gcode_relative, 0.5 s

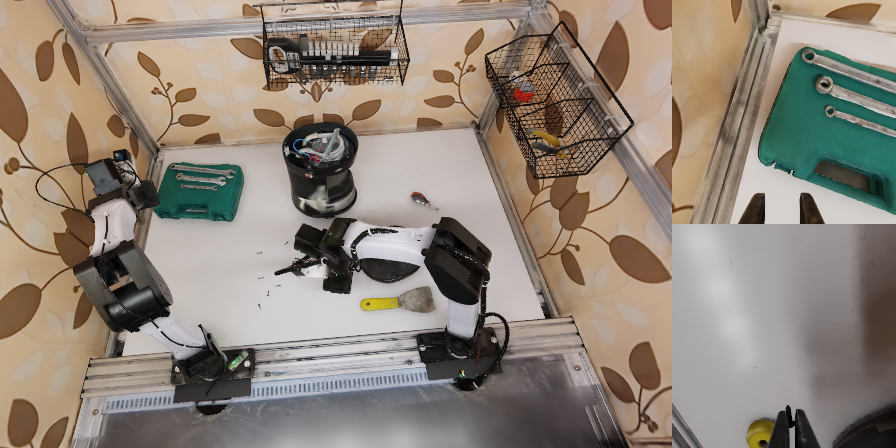R 165 -19 61, -2 2 -100, 98 -22 -2, 4. L 424 474 173, 69 13 -71, 18 -98 -1, 19. Camera -190 -1 956, 52 -2 -86, -8 -100 -2

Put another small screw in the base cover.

T1 G91 G1 X48.8 Y-54.9 Z-0.7 A2.3 B0.1 C1.6 S0.0
T2 G91 G1 X0.0 Y0.0 Z0.0 A0.0 B0.0 C0.0 S18.9
